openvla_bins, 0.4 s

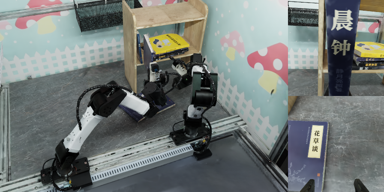R 183 -67 1448, -40 21 89, 80 -38 46, 50. L 30 -123 1300, -24 -77 59, 97 -19 15, 9. Camera 1018, 1 -75 -66

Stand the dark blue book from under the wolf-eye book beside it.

128 127 128 130 128 127 139 127 123 145 129 123 122 0
